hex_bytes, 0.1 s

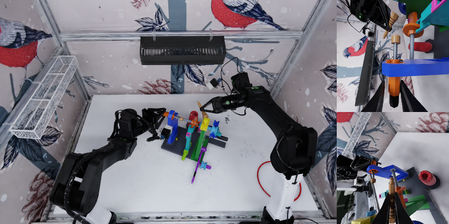R 151 636 559, -87 48 12, 45 66 59, 10. L -25 642 542, 72 12 68, -3 99 -13, 30. Camera 876, 0 76 65, 100 0 0

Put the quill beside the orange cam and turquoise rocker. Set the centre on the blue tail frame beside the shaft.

800800800800800800F187F17F87FD7A483C7D9ACB
